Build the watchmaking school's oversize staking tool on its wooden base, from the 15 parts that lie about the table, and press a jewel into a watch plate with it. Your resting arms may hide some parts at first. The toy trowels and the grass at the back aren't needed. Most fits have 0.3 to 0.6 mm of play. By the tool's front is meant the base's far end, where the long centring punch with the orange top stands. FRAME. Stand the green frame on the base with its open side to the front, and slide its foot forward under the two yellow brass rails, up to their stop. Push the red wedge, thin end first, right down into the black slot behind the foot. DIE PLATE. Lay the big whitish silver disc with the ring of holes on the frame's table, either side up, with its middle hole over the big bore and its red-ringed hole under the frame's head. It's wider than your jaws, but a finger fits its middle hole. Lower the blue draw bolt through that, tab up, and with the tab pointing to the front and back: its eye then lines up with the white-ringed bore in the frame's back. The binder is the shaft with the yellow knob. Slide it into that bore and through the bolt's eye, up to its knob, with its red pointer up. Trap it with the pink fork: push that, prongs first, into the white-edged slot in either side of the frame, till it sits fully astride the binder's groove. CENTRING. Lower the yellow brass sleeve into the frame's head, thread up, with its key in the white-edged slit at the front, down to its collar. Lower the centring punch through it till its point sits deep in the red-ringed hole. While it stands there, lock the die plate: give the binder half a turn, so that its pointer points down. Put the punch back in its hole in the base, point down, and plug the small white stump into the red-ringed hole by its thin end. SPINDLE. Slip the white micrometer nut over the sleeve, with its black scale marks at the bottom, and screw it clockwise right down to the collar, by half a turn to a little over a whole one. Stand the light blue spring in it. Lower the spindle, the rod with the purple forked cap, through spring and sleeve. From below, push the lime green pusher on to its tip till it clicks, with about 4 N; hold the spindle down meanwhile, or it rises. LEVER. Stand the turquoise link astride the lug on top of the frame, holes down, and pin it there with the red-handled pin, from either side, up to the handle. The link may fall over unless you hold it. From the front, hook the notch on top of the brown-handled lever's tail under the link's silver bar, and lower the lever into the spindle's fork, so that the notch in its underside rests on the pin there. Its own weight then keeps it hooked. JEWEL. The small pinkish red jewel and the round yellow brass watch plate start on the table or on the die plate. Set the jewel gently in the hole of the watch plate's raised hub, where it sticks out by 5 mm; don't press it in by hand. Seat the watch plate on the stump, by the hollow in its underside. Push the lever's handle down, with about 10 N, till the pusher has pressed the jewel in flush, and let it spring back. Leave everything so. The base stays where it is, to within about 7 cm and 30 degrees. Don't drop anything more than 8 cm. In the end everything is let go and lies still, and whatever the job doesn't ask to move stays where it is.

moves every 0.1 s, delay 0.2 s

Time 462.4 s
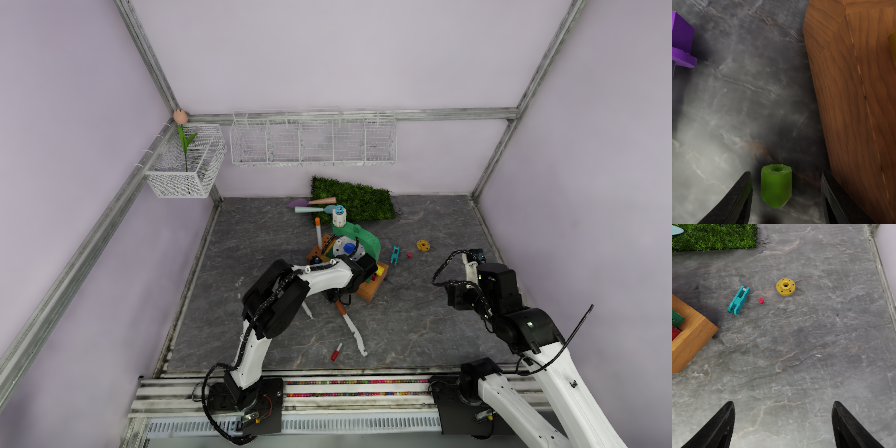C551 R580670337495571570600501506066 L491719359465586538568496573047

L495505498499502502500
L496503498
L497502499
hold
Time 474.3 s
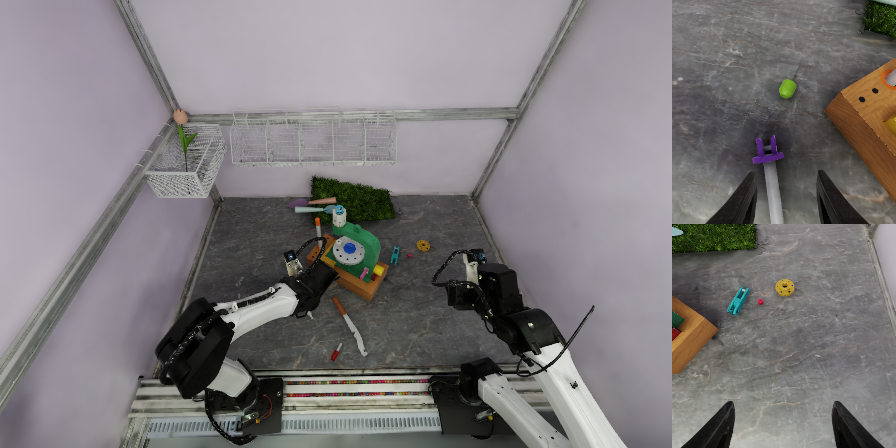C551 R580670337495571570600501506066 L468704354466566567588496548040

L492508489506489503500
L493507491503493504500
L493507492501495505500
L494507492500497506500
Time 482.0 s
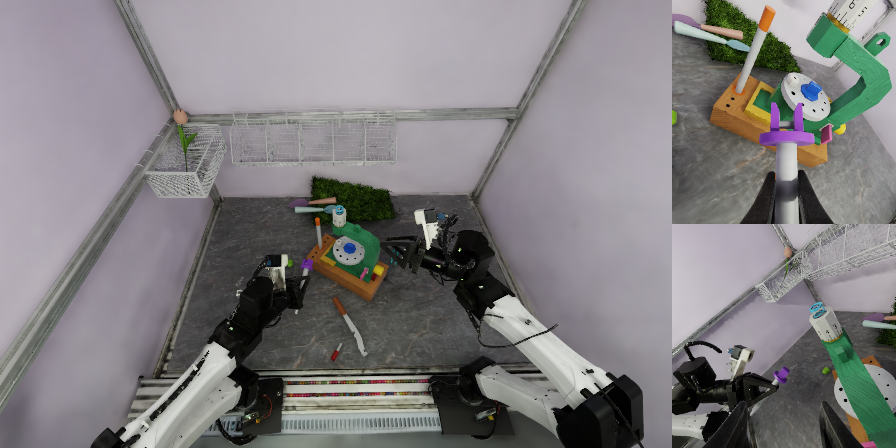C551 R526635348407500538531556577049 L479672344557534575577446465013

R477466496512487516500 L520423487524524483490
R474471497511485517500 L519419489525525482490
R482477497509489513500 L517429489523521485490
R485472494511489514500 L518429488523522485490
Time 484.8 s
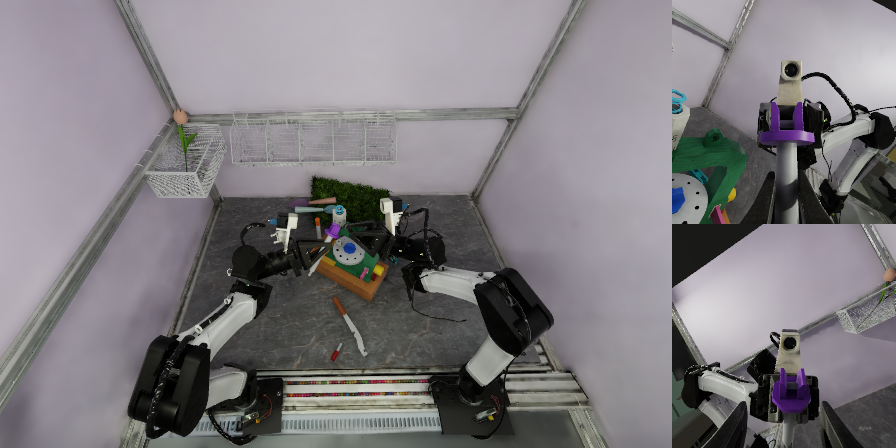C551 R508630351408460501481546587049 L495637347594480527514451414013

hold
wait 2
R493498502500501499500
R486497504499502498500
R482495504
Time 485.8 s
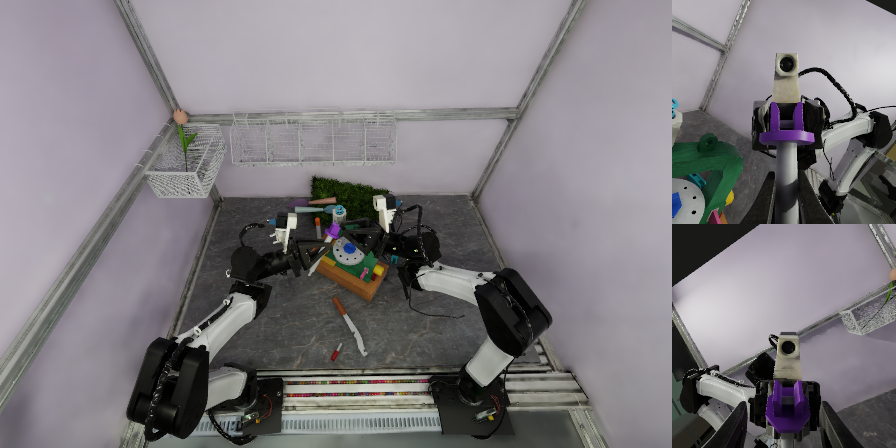C551 R502627351408460499480545587049 L495637346594480527514451414013

R490498505
R490498504
R491498503500502500500
R491498502
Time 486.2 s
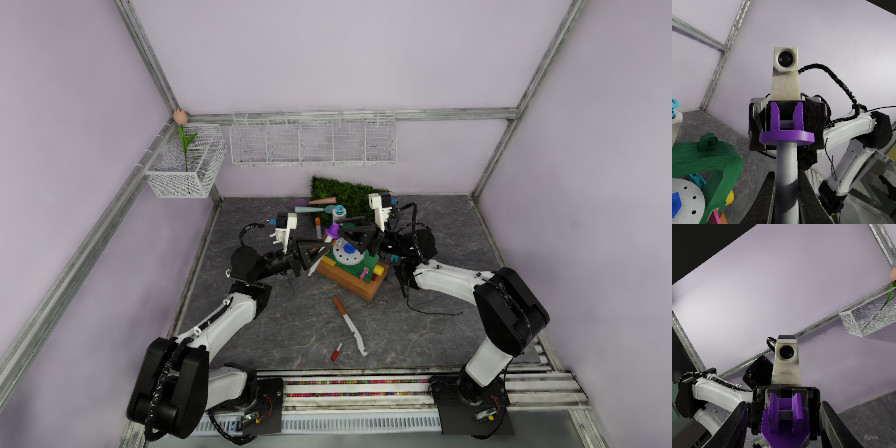C551 R500626352408461500480546587049 L495637347594480527514451414013

R493499502
R496500502
R498501503
R498501503
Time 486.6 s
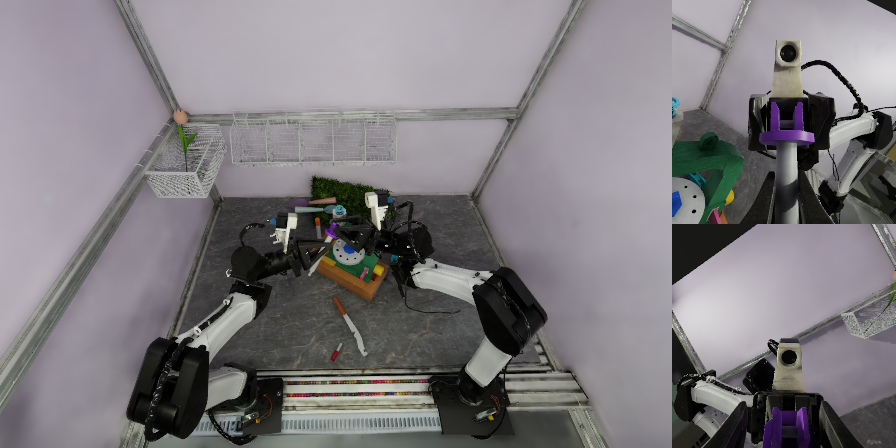C551 R498625351408460500480546587049 L495637347594480527514450414013

R498501502
R498501502
R499501502
hold
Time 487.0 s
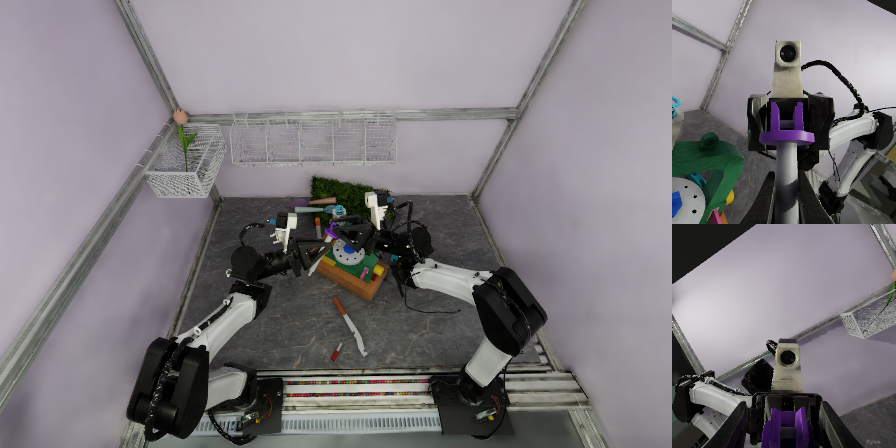C551 R498626352408461501481546587049 L495637347594480527514450414013

hold
hold
hold
R500500499501499500460
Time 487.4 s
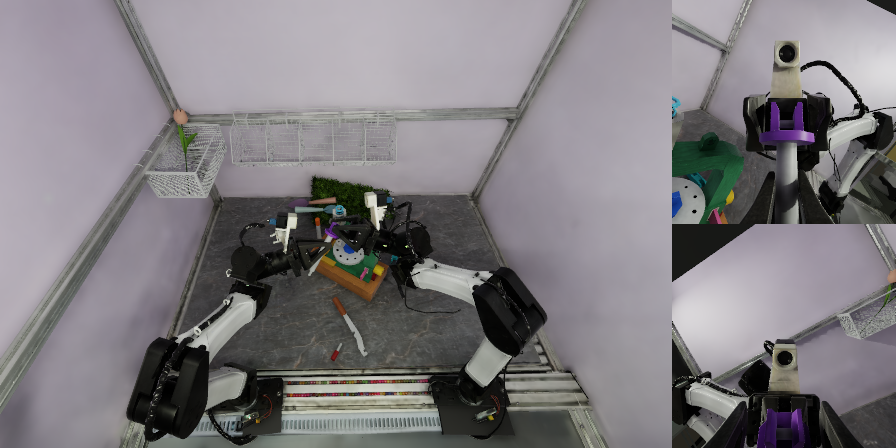C551 R498626352408461502482546587049 L495637347594480527514450414013

R500500499501499501460
R500500499501499500472
R500499498501499501479
R500499498501499500479
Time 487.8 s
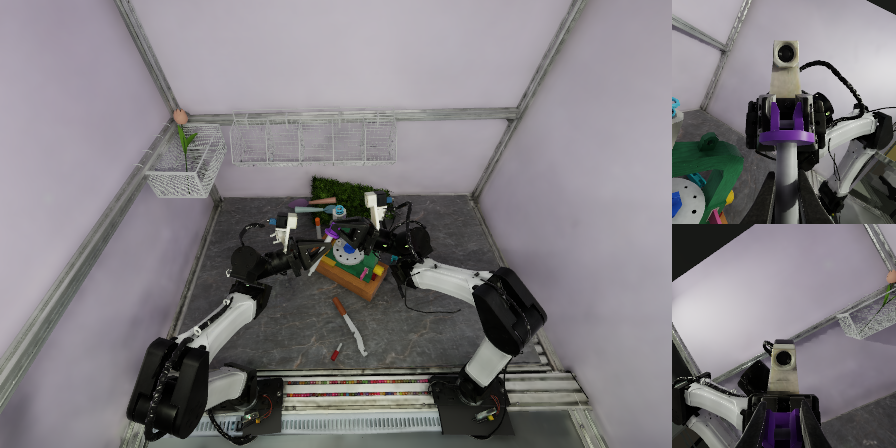C551 R498626352408461502482546587021 L495637347594480527514451414013

R500499498501499500479
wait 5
L500500500500500500514
L500500500500500500510
L500500500500500500508
hold
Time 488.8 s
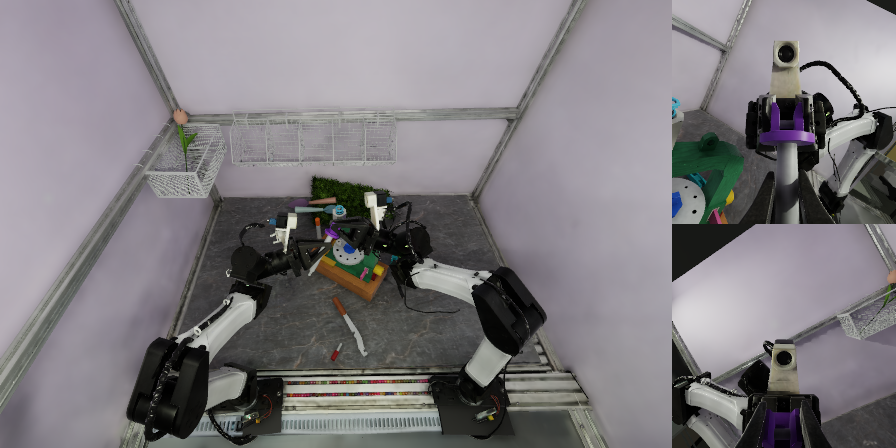C551 R498626352408461500481545587022 L495637347594480527514451414024

hold
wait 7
L498500499
L496500498
L492500495501502500500
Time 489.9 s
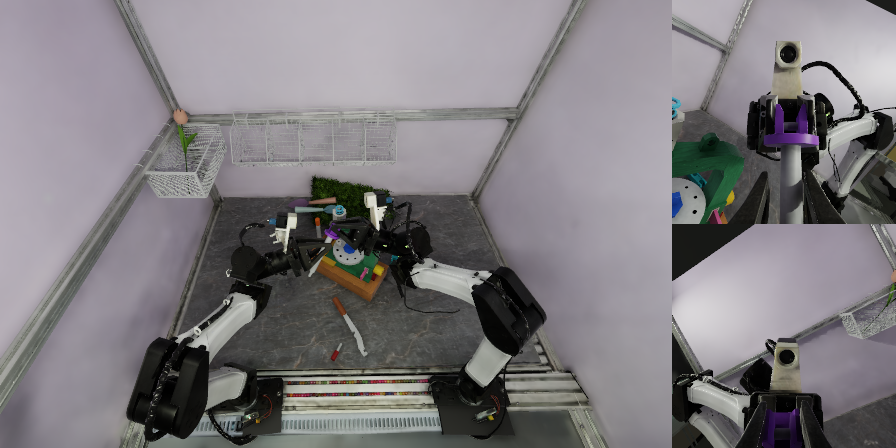C551 R498626352408461500481545587022 L495637347594480527514450414023

L489499491502503500500
L484500489503503500500
L484503487502503500500
L485506486501503501500
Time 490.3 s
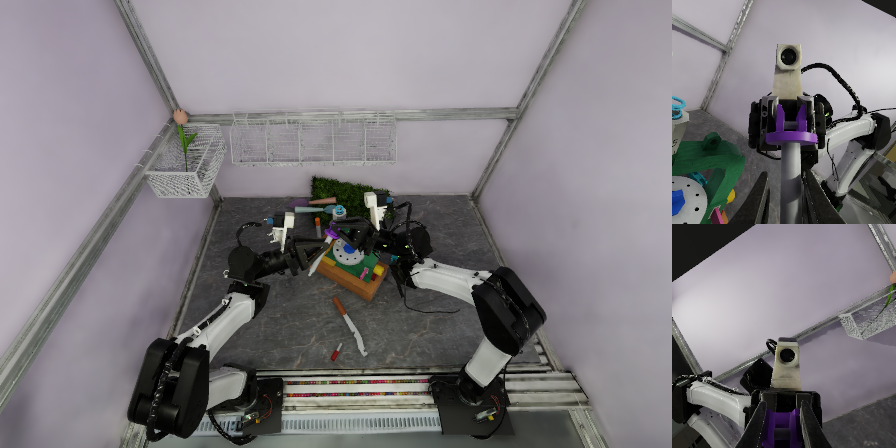C551 R498626352408461501481545587022 L492636347594479527514451414023

L488506486501503501500
L492505488501503501500
L493507490
L493509493500501501500
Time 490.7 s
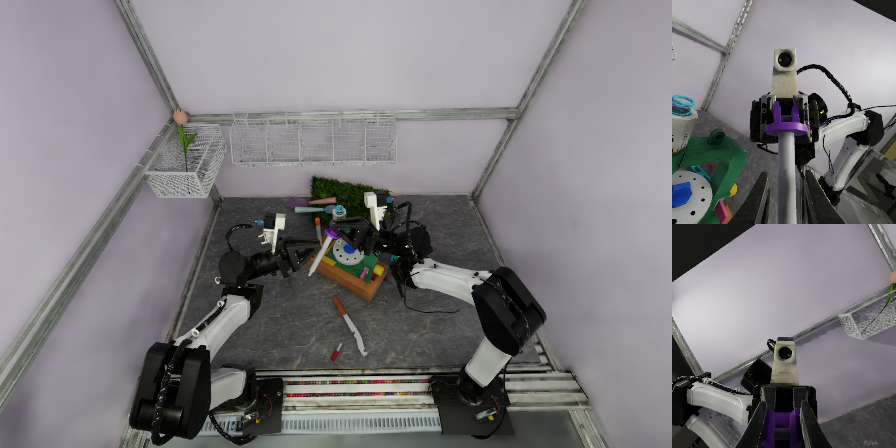C551 R498626352408461501481545587022 L488636345594479526513451414023

L492510495499499501500
L491511497
L493510497
L495509496
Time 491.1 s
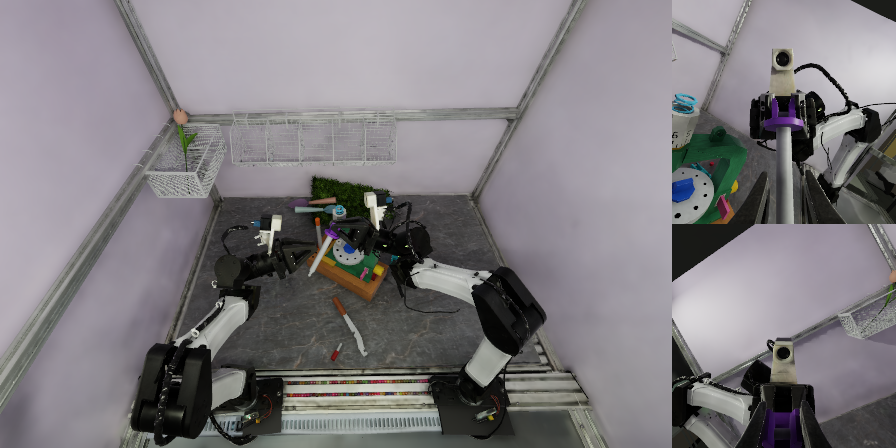C551 R498626352408461501481545587022 L486637345594479526513451414023

L498509496
L499510496
L499510497
L499510498
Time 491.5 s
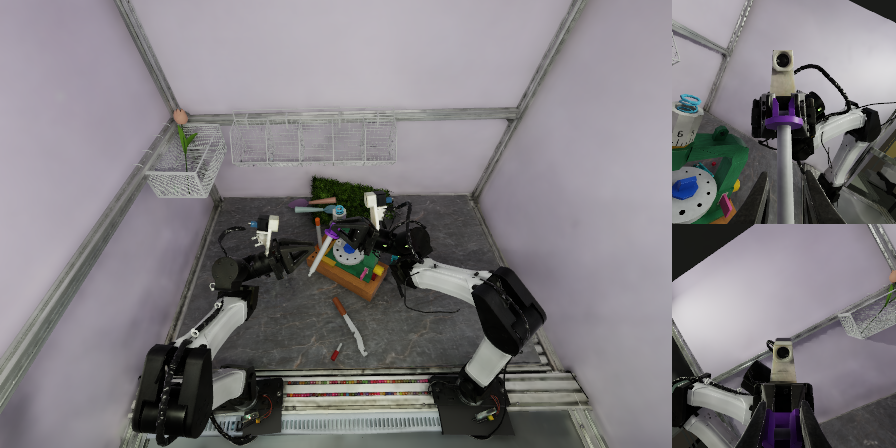C551 R498626352408461501481545587022 L485636344594479526514453413023

L499508498
L499504499
L499502500
hold
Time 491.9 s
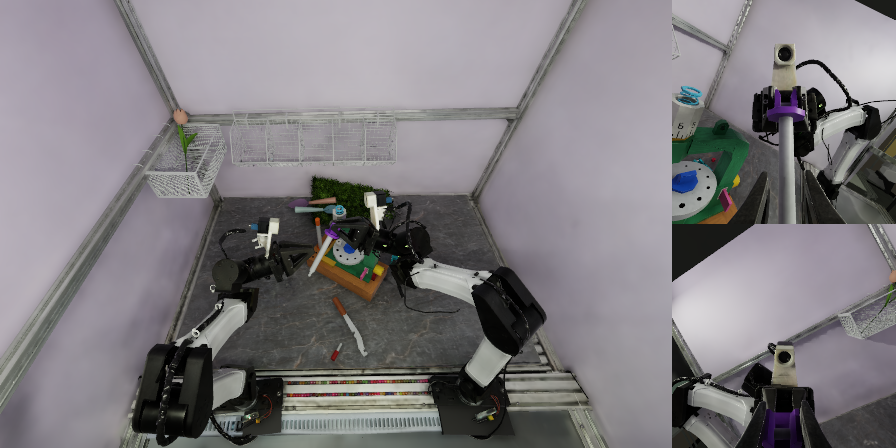C551 R498626352408461501481545587022 L485639344594480526513451414023

hold
hold
R504502501500502496490
R507503503499504492490
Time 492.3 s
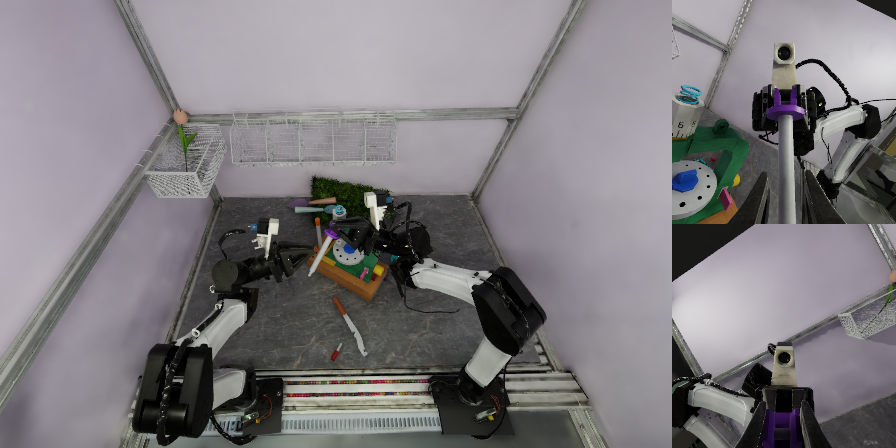C551 R498626352408461501481545587022 L485639344594480526513451414023

R517495498501507489490
R525489492503508486490
R528487490504509485490
R526491491503509484490
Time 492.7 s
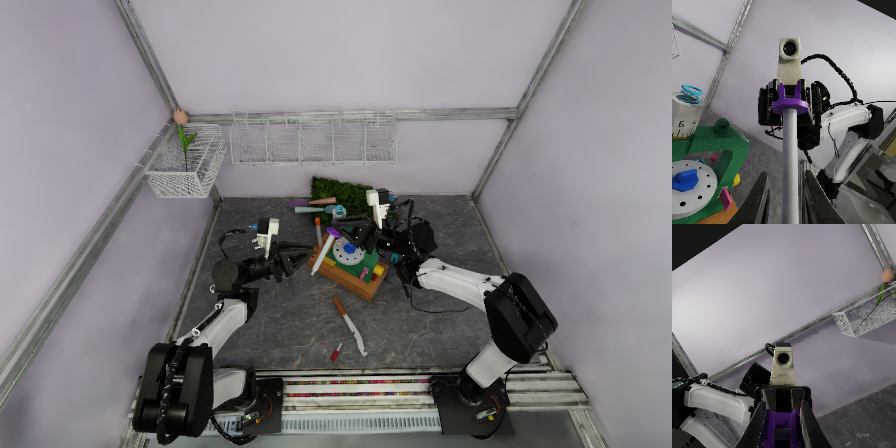C551 R501621351406467506490544589022 L485639344594480526513451414023

R521498496502508483490
R518500501501508482490
R514496507503509482490
R512492508504510483490
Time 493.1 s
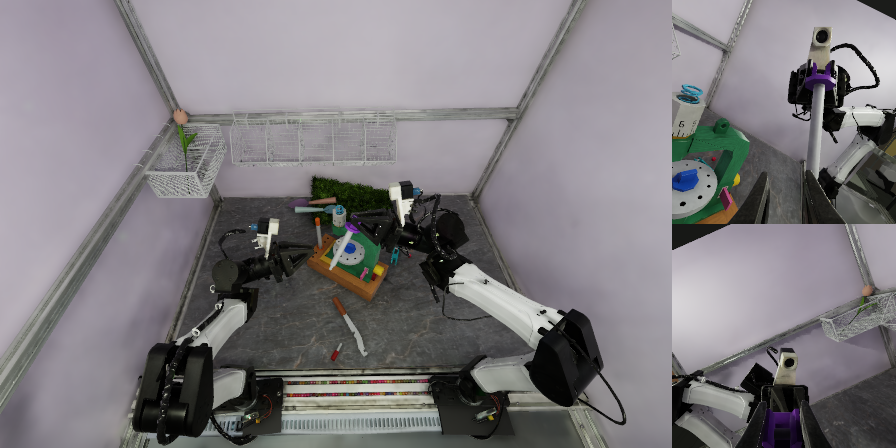C551 R511612348403479515506538592022 L485639344594480526513451414023

R509490514505511482490
R508492520505513482490
R503492527506514481490
R498496533506515480490
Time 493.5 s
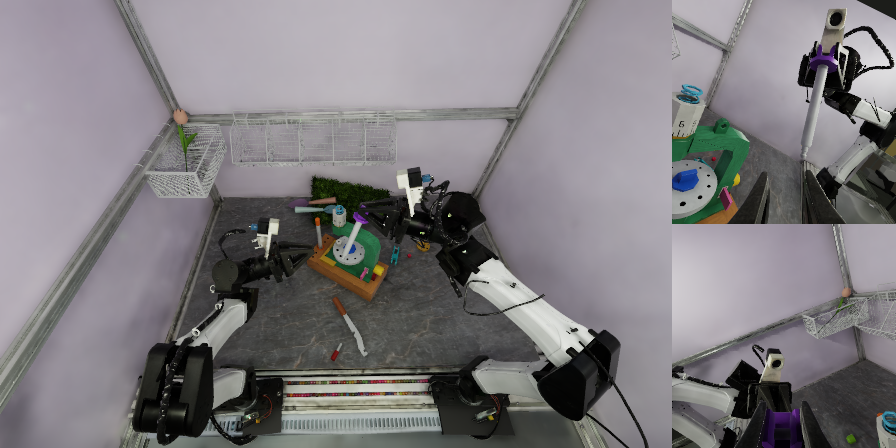C551 R513604349403489523519529594022 L485639344594480526513451414023

R490503542505514480490
R485507546504514480490
R480509546504512481490
R479509542503510483490
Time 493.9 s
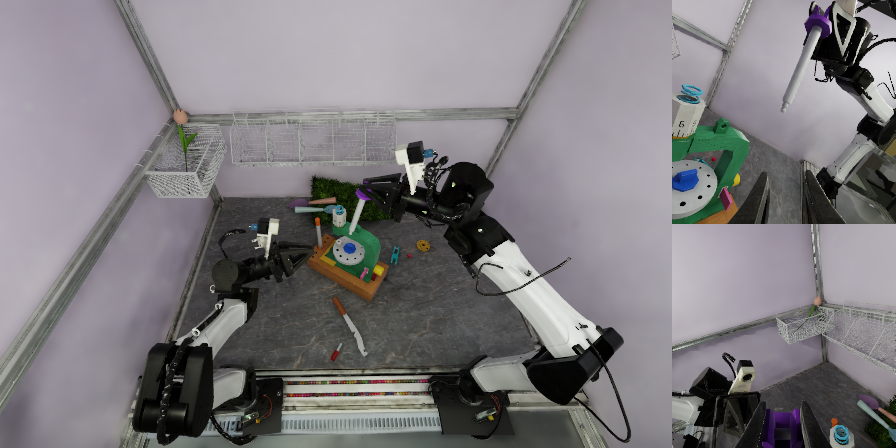C551 R512597359407500536536515592022 L485639344594480526513451414023

R485512530502507487490
R487512526501506490490
R487510523501505491490
R485504523502504493490
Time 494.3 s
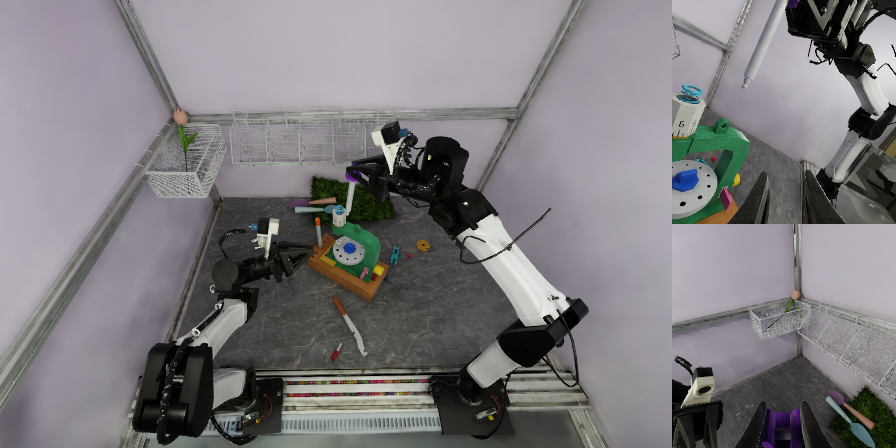C551 R505597370412511545546505589022 L485639344594480526513451414023

R487506519501503494490
R484503519502502496490
R480495520503500498490
R482496516503499499490
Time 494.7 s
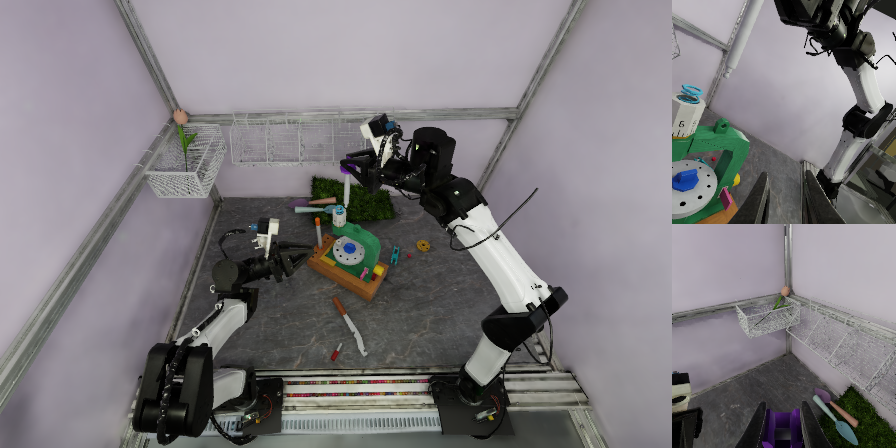C551 R502595376414513549550500587022 L485639344594480526513451414023

R488503510
R494511504
R495507503
R495506503
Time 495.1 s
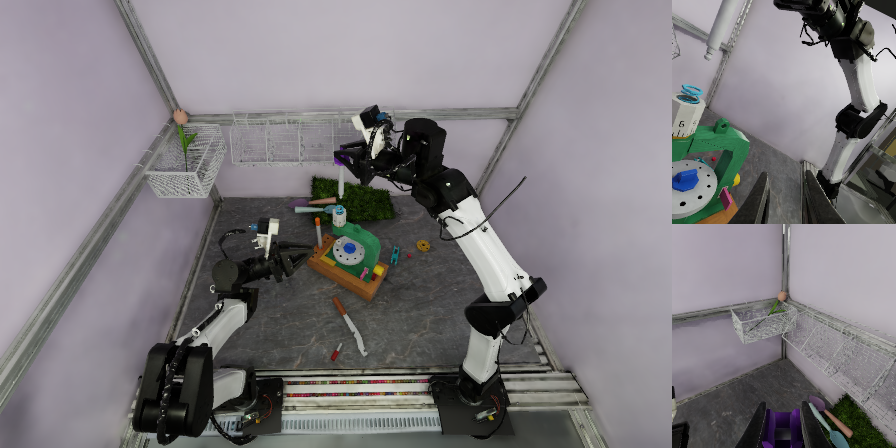C551 R499593378414513550550498587022 L485639344594480526513451414023

R494505503
R495504503
R495504503
R497502502
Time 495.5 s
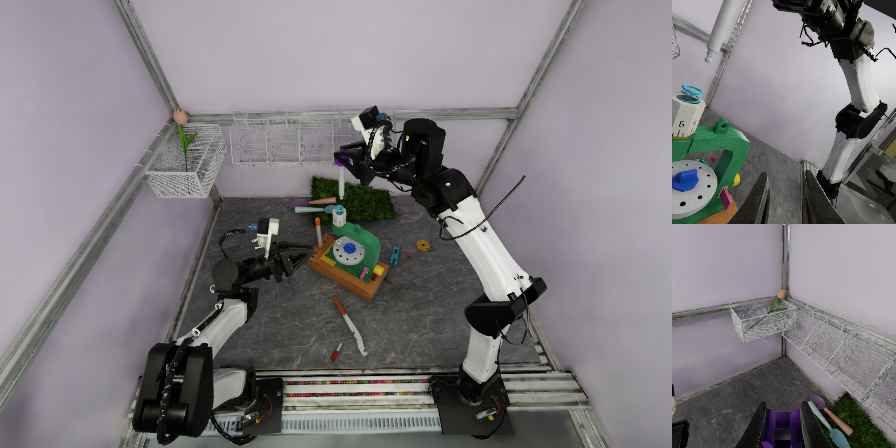C551 R499594379414514549550498587022 L485639344594480526513451414023

R498498500
R500496498
R500496498
R500496499
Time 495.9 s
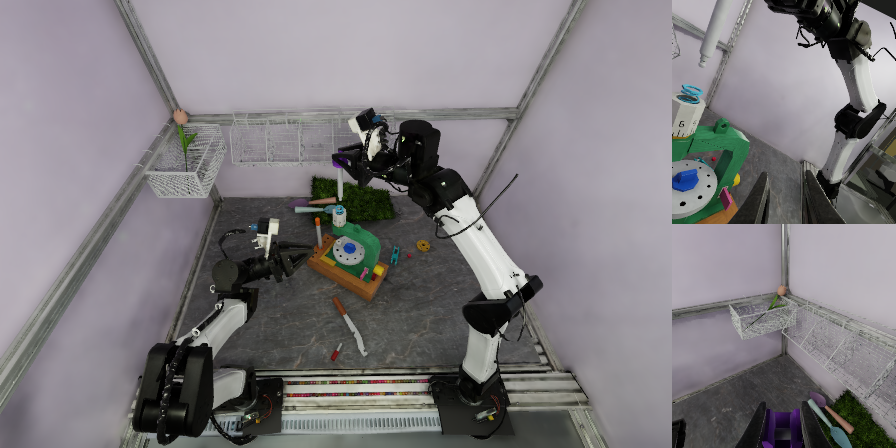C551 R498596380414514549549499587022 L485639344594480526513451414023

R500497499
R500497499
R500498499
R500498499
hold
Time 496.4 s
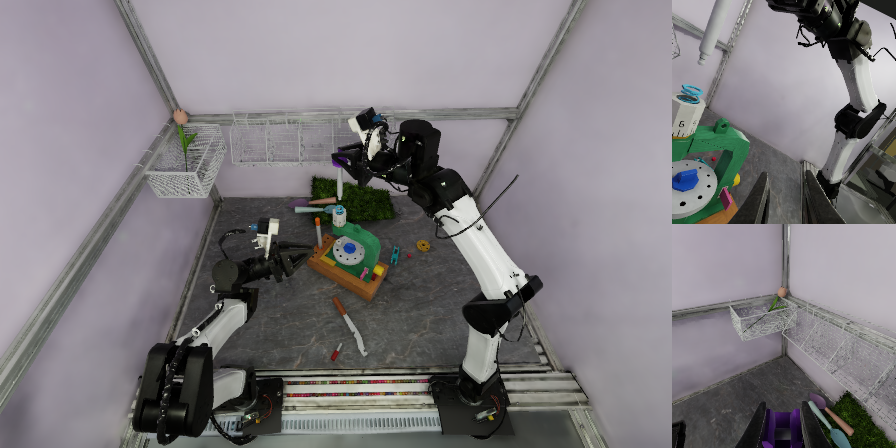C551 R498595380414514549549498587022 L485639344594480526513451414023

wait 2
R500499500501500501490
R500498500502500503490
R500504500
R501510499500500502490
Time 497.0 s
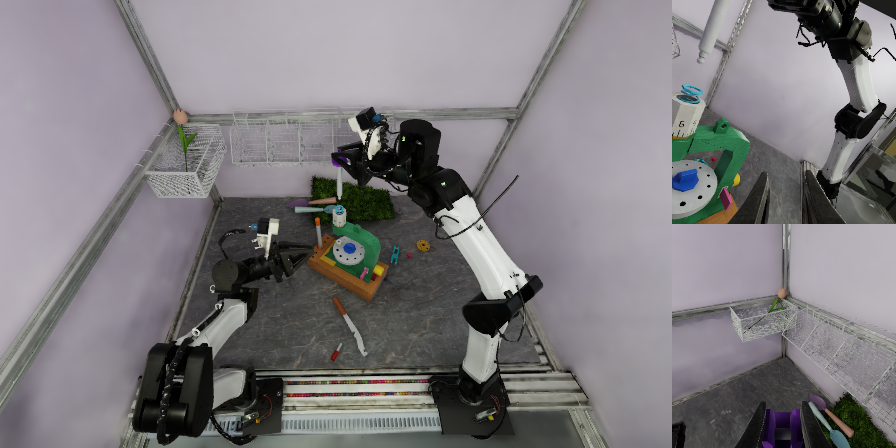C551 R497595380414512549549498587022 L485639344594480526513451414023

R503504496
R504497494501500502490
R505495493
R505498493500500501490
